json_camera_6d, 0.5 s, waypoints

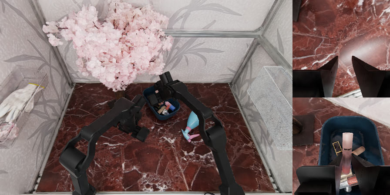R 81 1 1013, -27 16 95, 88 -37 31, 15. L -77 183 846, 1 60 80, 87 39 -31, 28. Camera 874, 1 -64 -77
{"right": {"position": [0.081, 0.001, 1.013], "rotation": [-0.400, -0.916, 0.042, 0.877, -0.369, 0.309], "gripper": 0.015}, "left": {"position": [-0.077, 0.183, 0.846], "rotation": [0.496, -0.695, 0.520, 0.868, 0.390, -0.307], "gripper": 0.028}}

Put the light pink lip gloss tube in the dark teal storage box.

{"right": {"position": [0.077, 0.011, 1.034], "rotation": [-0.401, -0.915, 0.041, 0.877, -0.370, 0.306], "gripper": 0.000}, "left": {"position": [-0.077, 0.183, 0.846], "rotation": [0.494, -0.693, 0.524, 0.869, 0.389, -0.305], "gripper": 0.028}}
